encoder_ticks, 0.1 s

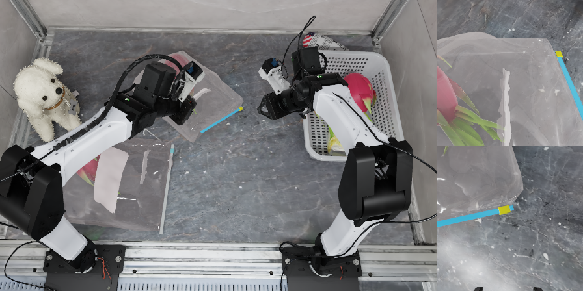R joints 10 104 78 -43 -24 -15, 395 -166 112, 25 46 -85, 51 -81 -29, 34. L joints -31 100 71 -18 7 10, 399 43 140, 52 -45 -72, -68 -73 -3, 2. Camera -49 -31 909, 38 0 -92, 1 -100 1
2167,3227,2932,1558,1774,1881,34,1696,3181,2850,1848,2125,2158,2

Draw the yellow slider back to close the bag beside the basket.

2155,3216,2910,1617,1699,1826,34,1701,3174,2841,1849,2155,2159,0
